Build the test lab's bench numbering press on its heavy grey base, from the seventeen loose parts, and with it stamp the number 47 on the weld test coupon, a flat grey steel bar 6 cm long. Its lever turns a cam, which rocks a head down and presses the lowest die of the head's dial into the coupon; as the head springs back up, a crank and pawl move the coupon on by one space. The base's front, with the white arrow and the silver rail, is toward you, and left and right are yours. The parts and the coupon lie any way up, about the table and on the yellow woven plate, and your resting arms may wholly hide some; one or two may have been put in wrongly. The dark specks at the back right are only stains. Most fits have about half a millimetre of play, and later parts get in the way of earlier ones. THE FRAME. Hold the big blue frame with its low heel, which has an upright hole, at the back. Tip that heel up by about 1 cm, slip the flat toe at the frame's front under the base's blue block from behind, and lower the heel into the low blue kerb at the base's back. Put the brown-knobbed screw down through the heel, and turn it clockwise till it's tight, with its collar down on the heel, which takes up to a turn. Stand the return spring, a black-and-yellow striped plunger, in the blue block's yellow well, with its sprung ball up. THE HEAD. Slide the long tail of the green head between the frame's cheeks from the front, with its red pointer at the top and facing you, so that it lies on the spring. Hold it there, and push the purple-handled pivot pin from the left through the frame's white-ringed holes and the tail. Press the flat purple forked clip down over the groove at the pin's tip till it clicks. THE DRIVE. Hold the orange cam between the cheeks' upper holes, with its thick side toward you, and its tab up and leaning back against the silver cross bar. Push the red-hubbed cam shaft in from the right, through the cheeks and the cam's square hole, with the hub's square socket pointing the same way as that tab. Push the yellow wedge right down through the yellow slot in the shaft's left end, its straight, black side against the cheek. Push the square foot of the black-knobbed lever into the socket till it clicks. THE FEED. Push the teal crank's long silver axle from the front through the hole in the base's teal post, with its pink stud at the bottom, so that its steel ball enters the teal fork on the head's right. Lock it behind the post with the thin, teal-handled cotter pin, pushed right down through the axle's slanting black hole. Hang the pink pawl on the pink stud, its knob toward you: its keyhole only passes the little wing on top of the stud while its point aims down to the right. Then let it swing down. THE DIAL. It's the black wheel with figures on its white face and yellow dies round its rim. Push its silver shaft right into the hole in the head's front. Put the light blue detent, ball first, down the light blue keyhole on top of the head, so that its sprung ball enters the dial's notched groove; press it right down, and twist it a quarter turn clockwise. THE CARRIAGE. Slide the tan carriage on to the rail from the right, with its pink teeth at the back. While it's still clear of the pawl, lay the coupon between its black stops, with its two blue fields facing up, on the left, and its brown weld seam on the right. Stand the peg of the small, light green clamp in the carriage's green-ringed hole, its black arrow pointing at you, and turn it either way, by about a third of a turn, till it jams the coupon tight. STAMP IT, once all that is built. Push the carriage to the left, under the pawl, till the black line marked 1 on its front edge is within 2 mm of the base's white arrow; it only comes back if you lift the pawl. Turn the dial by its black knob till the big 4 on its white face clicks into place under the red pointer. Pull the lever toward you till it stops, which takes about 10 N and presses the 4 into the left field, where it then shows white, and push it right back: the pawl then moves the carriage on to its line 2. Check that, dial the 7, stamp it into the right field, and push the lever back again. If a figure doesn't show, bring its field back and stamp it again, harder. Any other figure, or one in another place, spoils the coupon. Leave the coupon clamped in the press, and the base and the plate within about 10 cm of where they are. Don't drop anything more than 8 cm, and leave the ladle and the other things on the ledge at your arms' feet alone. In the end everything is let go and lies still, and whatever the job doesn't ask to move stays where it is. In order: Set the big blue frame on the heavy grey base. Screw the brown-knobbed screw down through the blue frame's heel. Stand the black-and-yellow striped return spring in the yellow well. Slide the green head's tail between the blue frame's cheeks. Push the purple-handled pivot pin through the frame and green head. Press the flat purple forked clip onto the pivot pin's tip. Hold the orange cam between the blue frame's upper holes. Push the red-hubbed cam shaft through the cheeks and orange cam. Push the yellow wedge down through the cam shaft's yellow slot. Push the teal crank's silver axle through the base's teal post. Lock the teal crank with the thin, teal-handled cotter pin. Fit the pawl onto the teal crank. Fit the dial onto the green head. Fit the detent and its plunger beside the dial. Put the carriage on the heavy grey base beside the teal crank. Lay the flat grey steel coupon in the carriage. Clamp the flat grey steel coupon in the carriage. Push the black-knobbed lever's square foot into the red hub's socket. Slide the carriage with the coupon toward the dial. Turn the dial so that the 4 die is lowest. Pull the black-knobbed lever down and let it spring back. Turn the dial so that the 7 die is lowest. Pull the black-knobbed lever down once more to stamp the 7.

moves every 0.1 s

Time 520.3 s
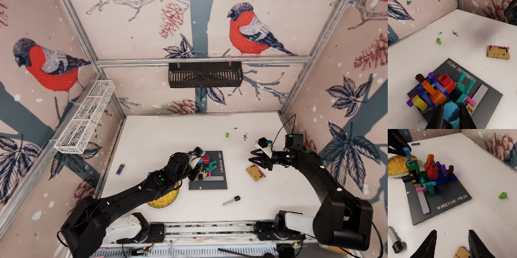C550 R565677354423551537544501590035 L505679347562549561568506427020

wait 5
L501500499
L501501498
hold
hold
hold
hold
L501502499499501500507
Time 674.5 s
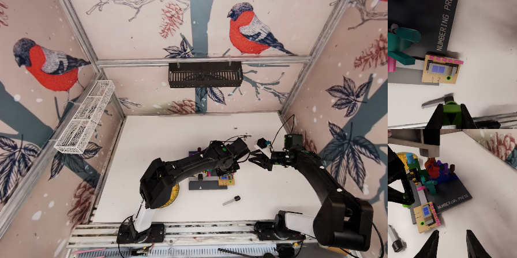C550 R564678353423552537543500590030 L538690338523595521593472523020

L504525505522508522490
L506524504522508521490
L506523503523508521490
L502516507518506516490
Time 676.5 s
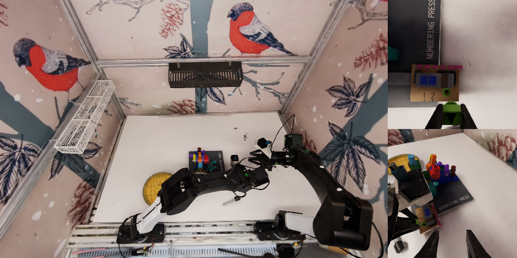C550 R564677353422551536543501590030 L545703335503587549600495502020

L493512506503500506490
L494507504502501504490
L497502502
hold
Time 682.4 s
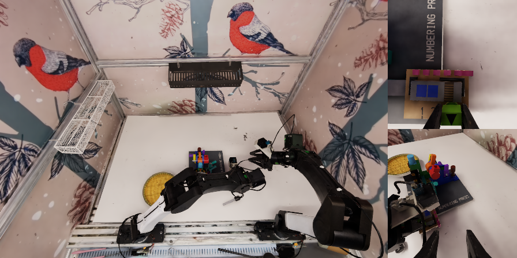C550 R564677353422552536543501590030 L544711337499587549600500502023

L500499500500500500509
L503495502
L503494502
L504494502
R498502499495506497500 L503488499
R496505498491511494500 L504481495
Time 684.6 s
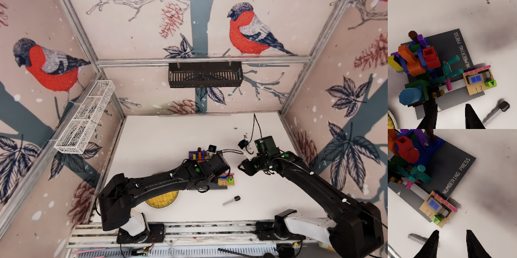C550 R554687345460585534581515557030 L514682339523580556595495468032

R497506497493512495500 L479473507507513494500
R498506497493513495500 L481472507508514493500
R498507496492514494500 L479476506508516494500
R495508494491514494500 L470478507508516494500
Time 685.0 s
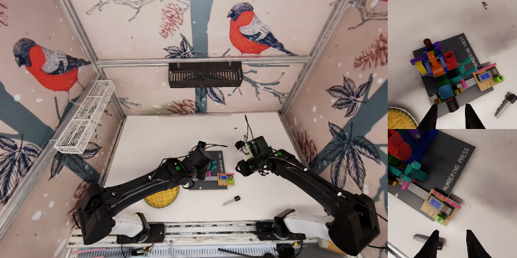C550 R552690343468590530587515547030 L503677341530577556591494459032

R497506496493512495500 L479477506508514494500
R498507495493513494500 L482476505509516493500
R497509494492514493500 L480479506509518494500
R495510493491514493500 L476482506509517494500
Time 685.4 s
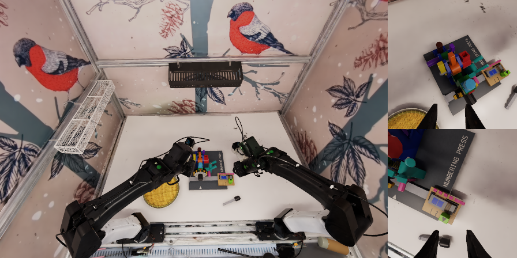C550 R550692342475594525592514537030 L491674344538574556587492452032

R496512492489516492500 L474480506511518494500
R496514491488518490500 L475480504512521494500
R498510493491515492500 L485484502510518495500
R499512492490516491500 L486485501511519495500
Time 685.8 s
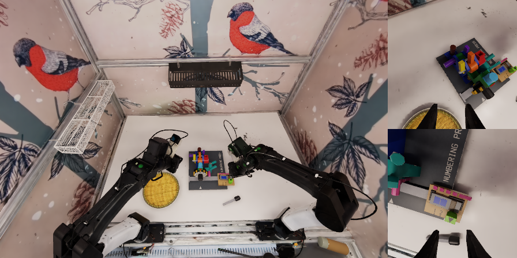C550 R547696339485597517596511524030 L479671347545570556582492444032

R500513491488518490500 L485488500510521495500
R498516490486519489500 L475490502511521495500
R500519489484520488500 L474491501512523495500
R504521489488516490500 L478495498513526494500
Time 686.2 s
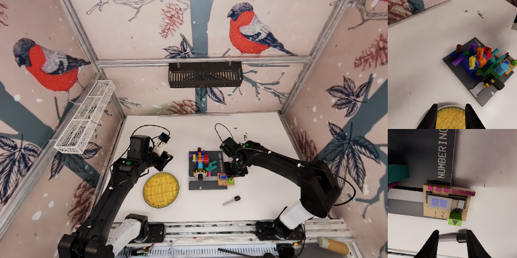C550 R544701338495600505600505507030 L467670351552565555576493436032

R506521491492512492500 L481499497512527494500
R506515491496507494500 L492500495510524495500
R505509492498504496500 L497500494510523495500
R506507492498502496500 L498497495512522494500
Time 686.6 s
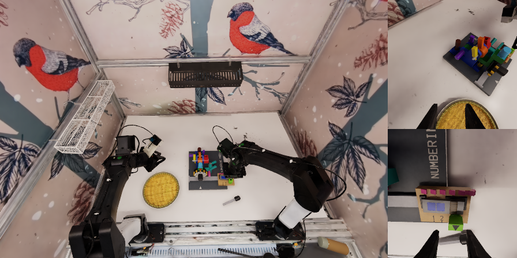C550 R544704338498600501600503500030 L460673351561563549567492426032

R507507493498501496500 L495497498512519494500
R507507493498501496500 L498494499511515495500
R507507493498501496500 L502491499512514495500
R506506494498500496500 L503489500512513495500
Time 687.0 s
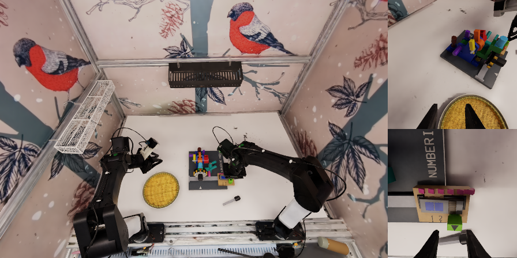C550 R544705337499600501600501499030 L456677350568559543557494418032

R505504495499500497500 L501491502510512495500
R503502498 L501493502509511495500
R502501499 L501492502509510495500
L502492501509509495500
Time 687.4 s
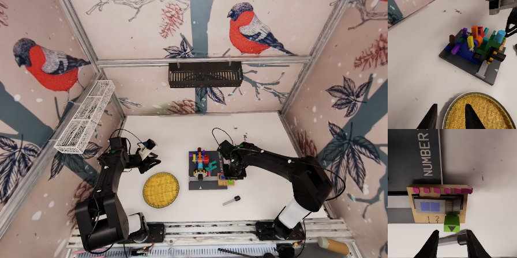C550 R545705336500600500600500499030 L455679351572557540551495414032

L501492501509508495500
L503490501508507495500
L504488501507505495500
L506486501507504496500
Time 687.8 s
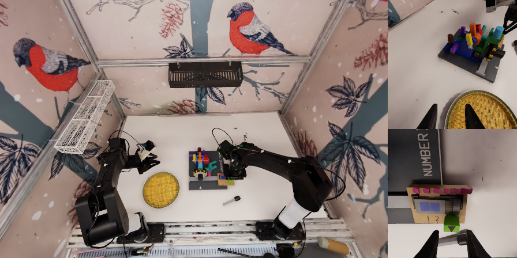C550 R545705336501600501600499499030 L454680351574556538548497413032

L505486501506504496500
L505486501506503496500
L505486501506503495500
L505489501504502496500
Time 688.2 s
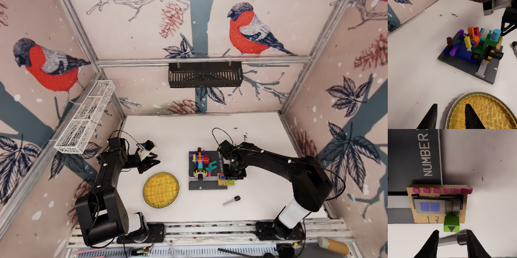C550 R545705336501600501600499499030 L454679351575554538547498412032

L503491501503502497500
L502494501502501498500
L501497500
hold
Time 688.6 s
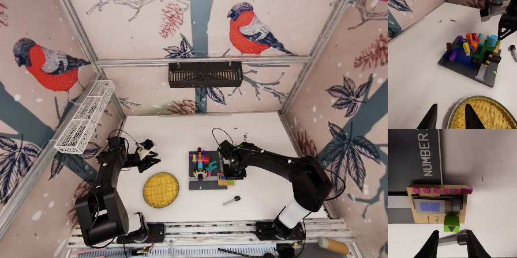C550 R545705336501600501600499499030 L455677351577550539545499411032

hold
L500502499
L500502499
L500502499
hold
L500502499
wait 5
R500505499
R499509498
R498510498
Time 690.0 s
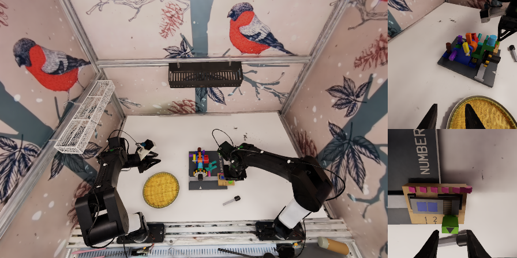C550 R546707335501600500600499499030 L455677351577550539545499411032

R497510500
R497510502
R498511502
R498512502
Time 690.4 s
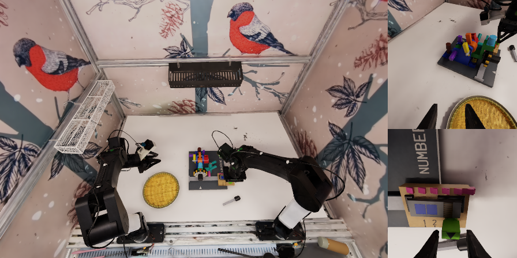C550 R545709335500600501600500500030 L455677351577550539545499411032

R498511502
R498508502
R498506502
R499504502
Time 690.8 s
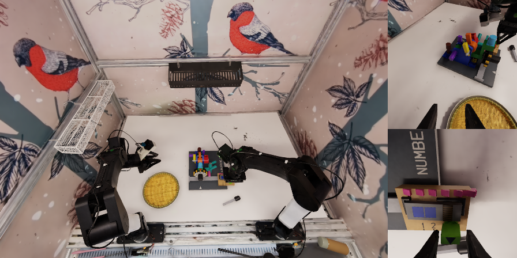C550 R545710335500600501600500500030 L455677351577550539545499411032

R499504501
R499504501
R500504501
R500502501
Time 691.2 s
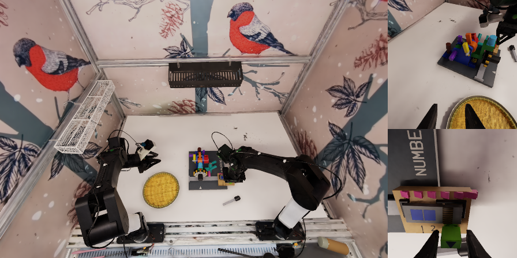C550 R545711335501600500600499499030 L455677351577550539545499411032

R499500501
R500500500
hold
R500500500500500500471
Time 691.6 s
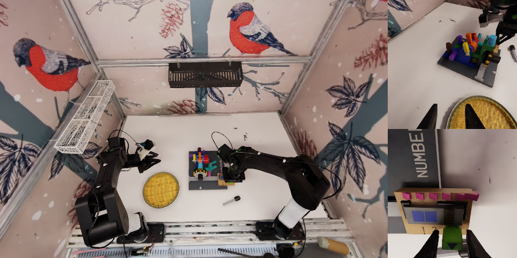C550 R545712335501600501600500499030 L455677351577550539545499411032

R500500500500500500471
R500500500500500500481
R500500500500500500481
R500500500500500500481
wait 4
R500500500500512500490
R500500500500525500490
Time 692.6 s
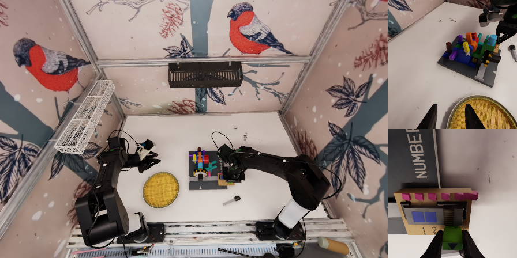C550 R545712335500600501600500494021 L455677351577551539546499411032

R500500500500535500490
R500500500500540500490
R500500500500542500490
R500500500500544500490
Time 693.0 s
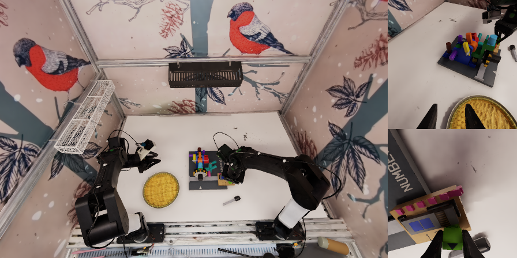C550 R545712335501600501591500458020 L455677351577551539546499411032

R500500500500544500490
R500500500500545500490
R501500500500545500490
R501500500499545500490
